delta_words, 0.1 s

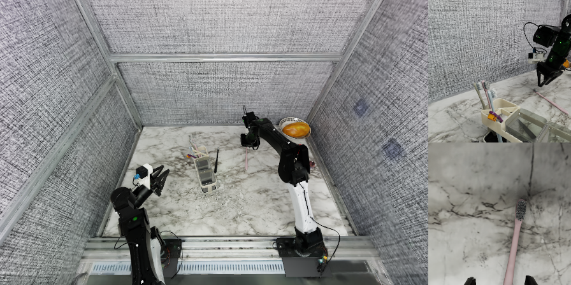R 182 779 635, -9 95 29, 100 8 2, 33. L -211 605 365, 56 -4 83, 83 2 -56, 29. Camera 853, -1 76 65, 100 1 0

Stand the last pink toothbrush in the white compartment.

R right 12 down 26 away 3 tipnear 6 cw 8 tipright 5 open 1 L right 0 tipaway 0 open 1
